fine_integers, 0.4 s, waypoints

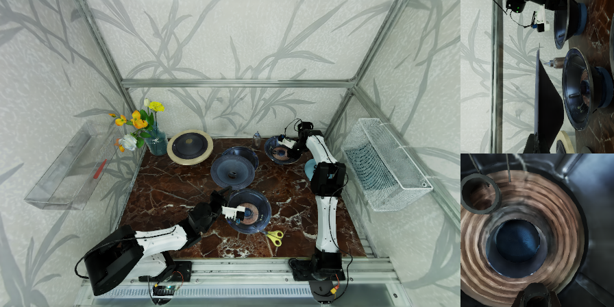R 564 -300 53, 31 15 -94, 75 -65 14, 21. L 268 50 188, 84 -54 -8, -6 5 -100, 2. Camera -116 47 890, 64 0 -77, 0 -100 0
56391,-29995,5323,-27899,-13210,-5517,2060,26835,4960,18847,-9028,16939,-15594,195

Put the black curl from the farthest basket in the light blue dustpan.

55867,-30730,10755,-28266,-12753,-6392,1620,26833,4947,18845,-9042,16950,-15591,40
